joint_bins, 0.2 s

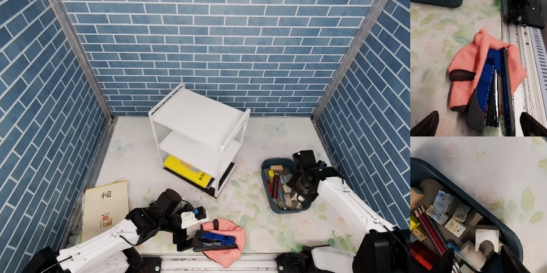R joints 6 72 48 -50 17 48, 256 -331 105, 30 -26 -92, -71 -70 -3, 54. L joints -44 54 21 -18 34 25, 108 74 86, -1 -76 -65, -99 -9 12, 93. Camera -125 63 893, 64 -2 -77, -1 -100 1

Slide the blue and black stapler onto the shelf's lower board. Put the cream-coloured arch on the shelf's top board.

126 129 131 125 127 130 145 123 127 129 126 128 129 255
